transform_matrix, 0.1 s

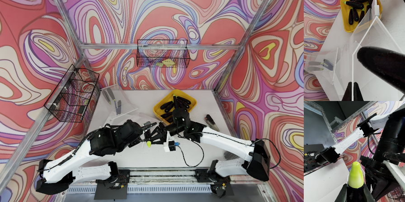R 102 78 309, -38 91 -15, 44 32 83, 23. L 166 148 295, 68 -27 -68, -71 -49 -51, 1. Camera -137 73 892, 64 -1 -77, -1 -100 0
right matrix: -0.809 0.445 -0.385 0.102 -0.255 0.325 0.911 0.078 0.530 0.835 -0.149 0.309; gripper: 0.023
left matrix: 0.197 -0.709 0.677 0.166 -0.830 -0.487 -0.270 0.148 0.521 -0.509 -0.685 0.295; gripper: 0.001

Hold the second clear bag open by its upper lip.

right matrix: -0.796 0.560 -0.229 0.135 -0.071 0.289 0.955 0.091 0.601 0.777 -0.190 0.303; gripper: 0.018
left matrix: 0.206 -0.675 0.708 0.170 -0.821 -0.514 -0.251 0.148 0.533 -0.529 -0.660 0.300; gripper: 0.000
